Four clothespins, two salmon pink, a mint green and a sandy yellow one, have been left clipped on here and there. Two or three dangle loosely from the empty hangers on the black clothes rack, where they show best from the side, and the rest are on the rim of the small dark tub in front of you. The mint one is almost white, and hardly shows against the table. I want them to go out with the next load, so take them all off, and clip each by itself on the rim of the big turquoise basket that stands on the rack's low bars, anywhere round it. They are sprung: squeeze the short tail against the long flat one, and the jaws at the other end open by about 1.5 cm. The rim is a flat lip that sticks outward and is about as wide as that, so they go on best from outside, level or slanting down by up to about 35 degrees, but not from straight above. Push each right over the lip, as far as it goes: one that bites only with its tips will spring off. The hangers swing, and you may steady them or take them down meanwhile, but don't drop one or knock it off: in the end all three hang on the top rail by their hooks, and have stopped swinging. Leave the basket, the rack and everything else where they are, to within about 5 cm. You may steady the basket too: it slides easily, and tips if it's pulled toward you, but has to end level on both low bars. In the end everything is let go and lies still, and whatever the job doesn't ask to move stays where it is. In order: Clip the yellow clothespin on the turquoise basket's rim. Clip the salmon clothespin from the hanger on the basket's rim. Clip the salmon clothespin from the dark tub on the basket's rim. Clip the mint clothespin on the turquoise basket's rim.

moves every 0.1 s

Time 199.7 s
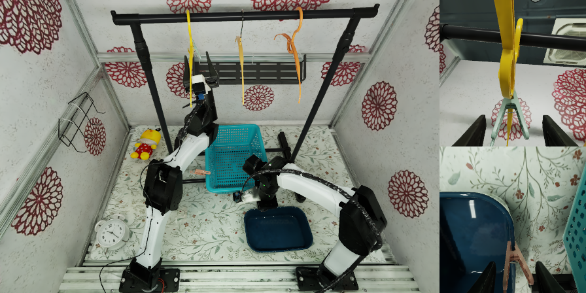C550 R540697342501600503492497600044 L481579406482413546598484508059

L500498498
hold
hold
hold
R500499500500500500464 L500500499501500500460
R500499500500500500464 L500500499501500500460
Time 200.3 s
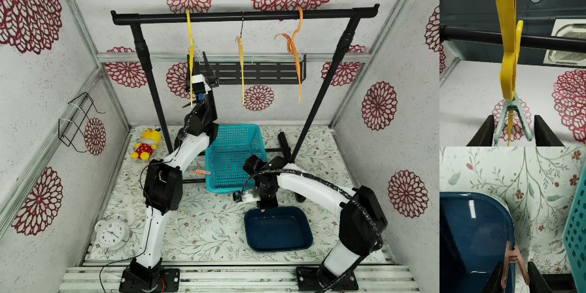C550 R540697342501600504492496600019 L481579406482413545598484508032

R500499501500500500482 L500500499501500500467
R500500500 L500500499501500500487
L500500499501500500492
hold
hold
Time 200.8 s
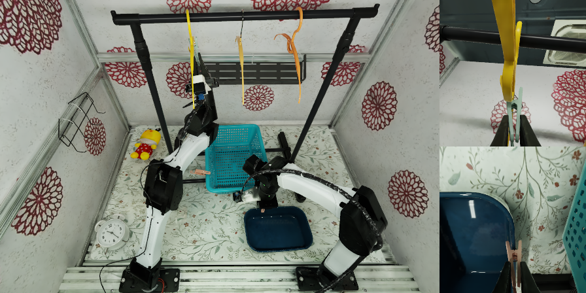C550 R540697342501600504492496600011 L481579406483412545598484508012

hold
L499500499500500500506
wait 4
R500492500
R499484500
R499477500
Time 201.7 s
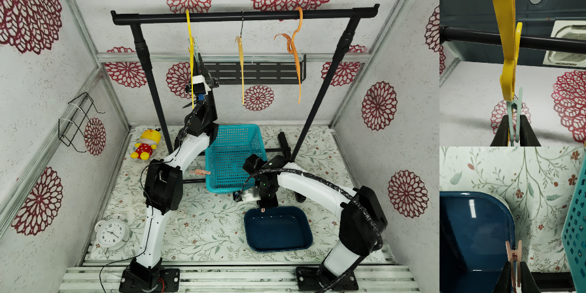C550 R539695343501600504492496600011 L481579406483412545598484508012

R499473499500499501500
R497474494503498501500
R494475491506497501500 L499497499
R485473486515494503500 L499497499
R477471485523493505500 L499497498
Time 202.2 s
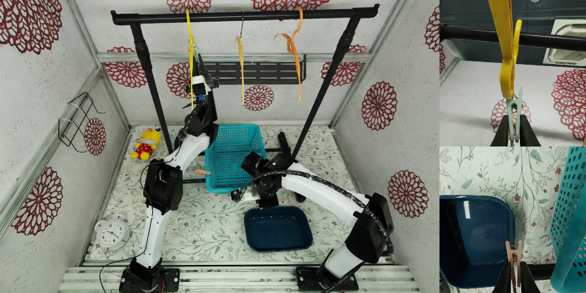C550 R536685339497599513487487598011 L481580406483412545598485508012

R470476485530492507500 L499497498
R466483489533493508500 L500497499
R460494495535495508500 L500497498
R455498500537497510500 L499497498
R450501502539499512500 L499497499
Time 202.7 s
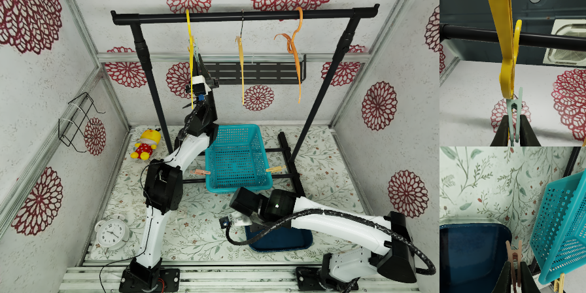C550 R523682328486587547472451583011 L481580406483412545598485508012

R448499504541500515500 L500498499
R448496508542502518500 L499498499
R448497511542504519500 L499498498
R453495520540508518500 L500498498
R458491526538510518500 L499498499
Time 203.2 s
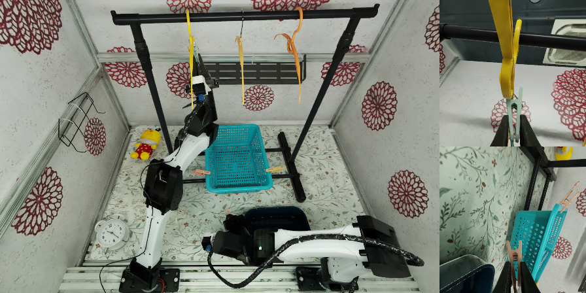C550 R505687326473556578476417551011 L481580406483412545599485508012

R469483530532511516500 L499498499
R478479530526511514500 L499498498
R487480522518509511500 L499498498
R494485516512507508500 L499498498
R498491511507505505500 L499498498
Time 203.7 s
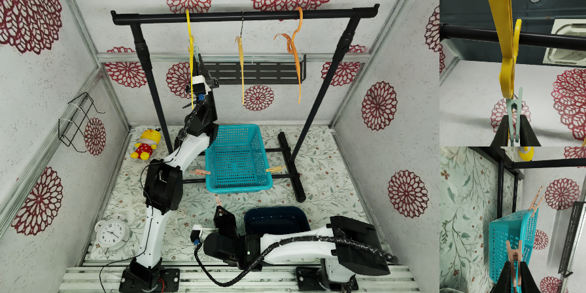C550 R498683333473533590489406531011 L481580407483412545599485508012

R500496508505504503500 L499498498
R501499507504504502500 L500498498
R501501507503504501500
R501502506502503500500
R501502504
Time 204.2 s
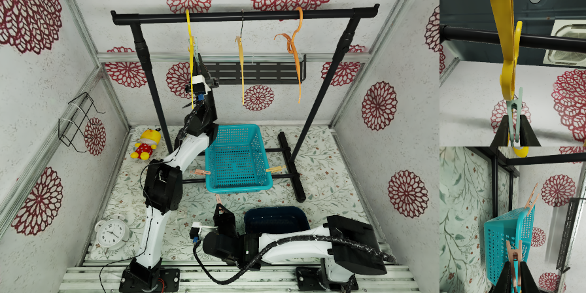C550 R498683334475530592491405528011 L481579406483412545598485508012

hold
hold
hold
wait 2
R503501506500502500500
R507502512500504500500
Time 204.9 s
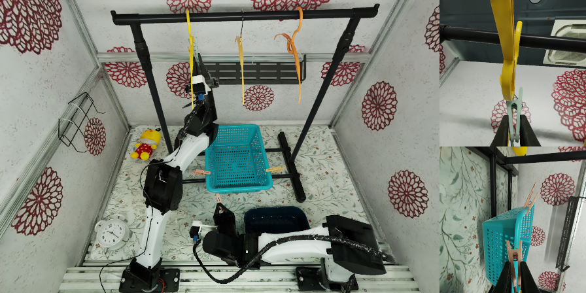C550 R499682335476529593492404528011 L481579406483412545598485508012

R509502515500504500500
R509501514500504500500
R508501512500504500500
R507500510500503500500
R506501510500503500500
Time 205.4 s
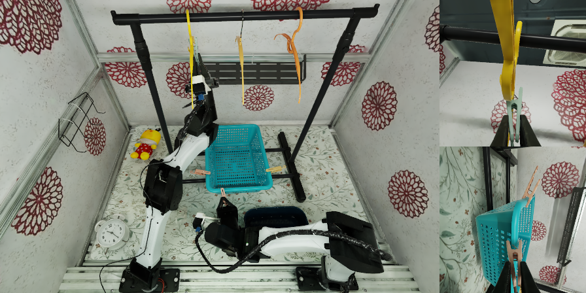C550 R502683341482529594494404528011 L481579406483412545598485508012

R506501509
R505501507500502500500
R505502506500502500500
R504501506500502500500
R505501507499503500500
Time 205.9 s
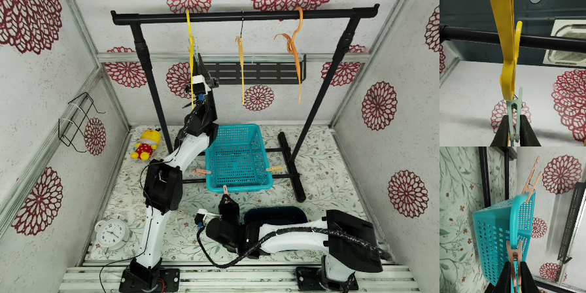C550 R504683344485529595494404528011 L481579406483412545598485508012

R504501506
R503502504
R501501502
hold
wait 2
R500500501500500500540
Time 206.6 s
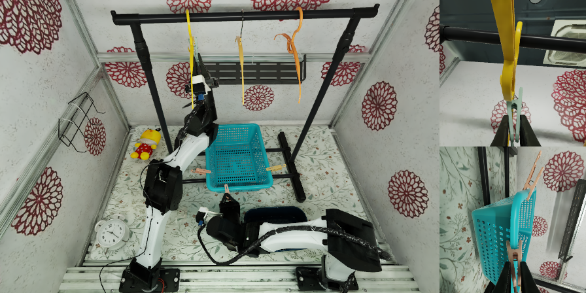C550 R505683345487529595495404529019 L481579406483412545598484508012

R500500501500500500540
R499501501500500500531
R498500499500500500510
R498500499500499500505
R498498499
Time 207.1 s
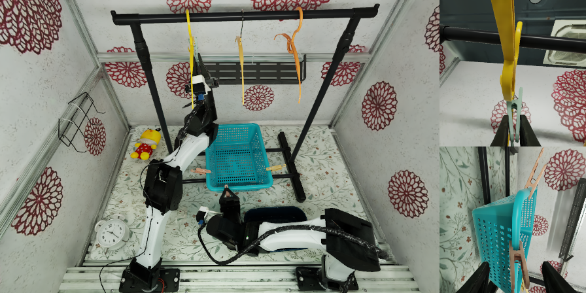C550 R505684346488529595494404529059 L481579406483412545598484508012

R498498499
R498498499
R499495485500495501500
R500492472500491502500
R508485465501490503500
R513476463502491505500
R529465484505500508500 L500508499498500500500
R544460503506508508500 L500516498496500500500
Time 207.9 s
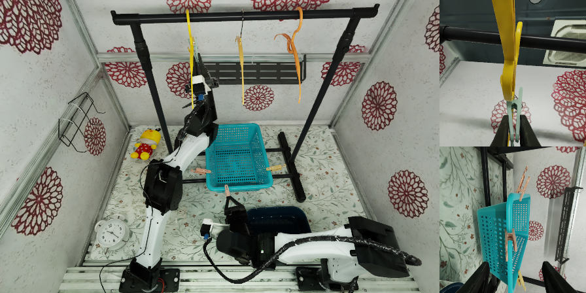C550 R509676335476526594498404526059 L481580406483413545599485508012

R558460518507516508500 L501523498494499500500
R565460526508520508500 L500526498493499499500
R568464528508522508500 L505525501491499500500
R569467528507523507500 L511523503487499501500
R568469528506523507500 L520525507480499503500
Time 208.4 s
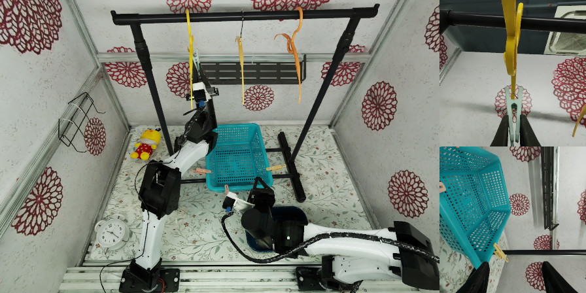C550 R532660346498515599518403515059 L481588406483418555599486510012

R568471527506523507500 L528529512473499505500
R568473526505523507500 L535537512466498508500
R567474525505523507500 L539545513462497510500
R566474525505523507500 L540555508460497513500
R565472525505523507500 L539560503459496514500
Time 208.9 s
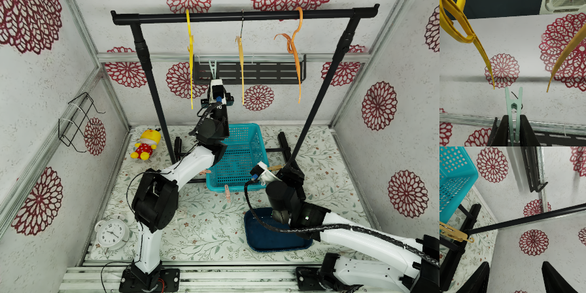C550 R559650358530510595531405500059 L495598407489443582599499512012

R563467524506522509500 L537566493459496517500
R562465523507520510500 L536568485460496518500
R561466522508518509500 L532570474461496520500
R560469522508516509500 L529571467463495522500
R555470520509514508500 L524572458465495524500
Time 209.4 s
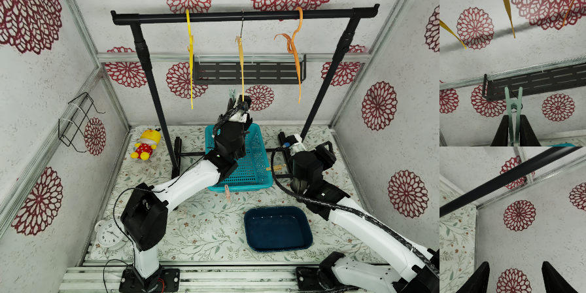C550 R587639368560507580537409480059 L510617396497484599596525507012

R550470519509512508500 L520572452467495526500
R537476515508508506500 L514570447470495529500
R528480512507505505500 L509567443473495530500
R512487508506500504500 L505564441476495533500
R503491505505498503500 L502562439479495535500
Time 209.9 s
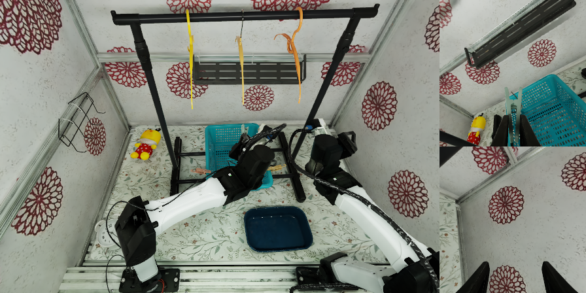C550 R602632372570506571538413470059 L520637374497517598582557492012

R498492504504497502500 L502557441483496538500
R498493503504497502500 L503549443487498538500
R498493502504497502500 L508550450491499539500
R498493502503498502500 L511557454492500541500
R499494501503498502500 L514565460493501542500
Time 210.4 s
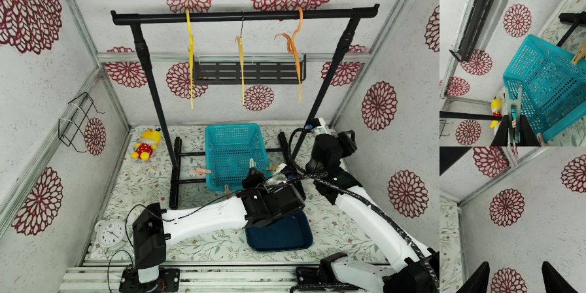C550 R601632373569505572539413469059 L527654351492532594549584476012

R500495501502499501500 L516567463495502542500
R500498500 L514565470496501538500
L512563475497501534500
L507550483499500527500
L502539488500500521500
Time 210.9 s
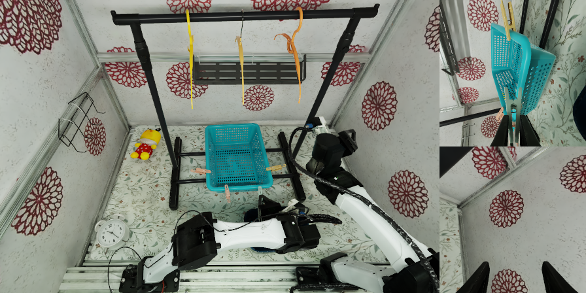C550 R601631373569505573540414468059 L535678340482535592511593466012

L499522494502500513500
L498512497502500508500
L498507499503500505500
L500507499503500505500
L500507499503500504500
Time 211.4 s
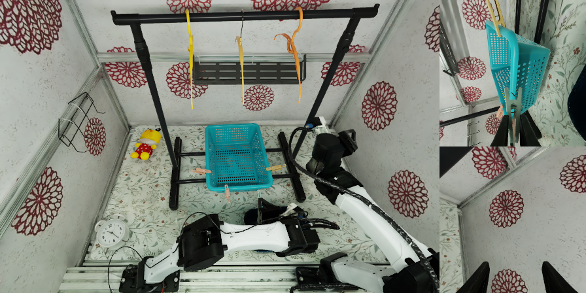C550 R601631373569505573540414468059 L535680339480535591507594466012

L501508499503500504500
L500508500503501505500
L500506500502501504500
hold
hold
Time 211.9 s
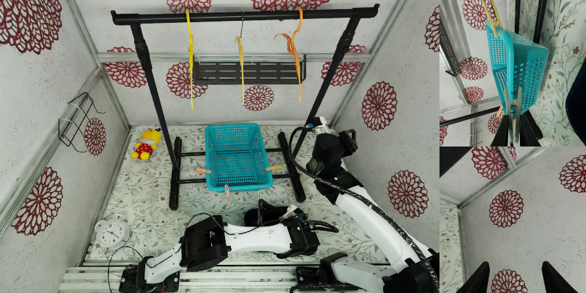C550 R601631373569505573540414468059 L535682339479533592504594467012

hold
hold
hold
hold
hold
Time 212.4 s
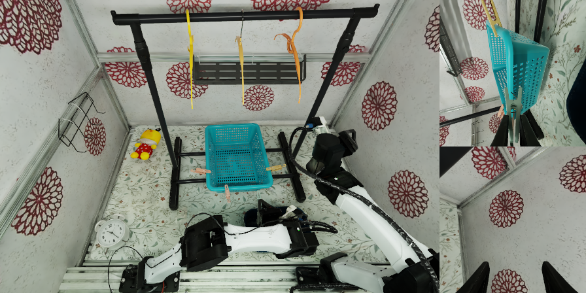C550 R601631373569505573540414468059 L535682339479532592503595468012

hold
hold
L497503506500498500500
L494506513500496501500
L491506516500495501500
L490505518500494501500
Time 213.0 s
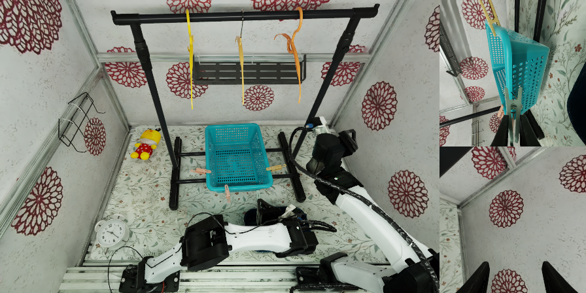C550 R601631373569505573540414468059 L534683340477532592502595468012

L489503519500494500500
L489502517500495500500
L491501514500496500500
L492501512500496500500
L493499512500496499500
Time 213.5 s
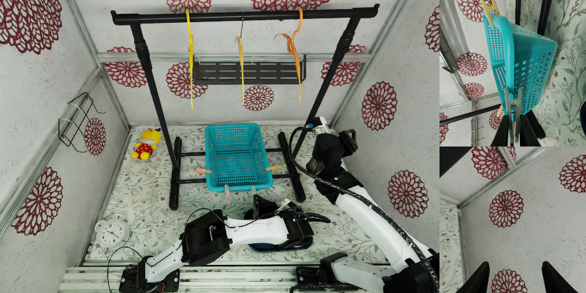C550 R601631373569505573540414468059 L531684345473532591503595468012

L493499512500496499500
L493499511500496499500
L495500509500497500500
L496501507
L497501506
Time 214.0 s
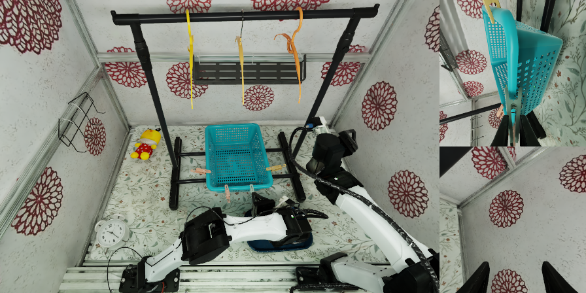C550 R601631373569505573540414468059 L530684347471532590504595468012

L497501505
L497501505
L497501505
L497501505
L498501505
L499501503
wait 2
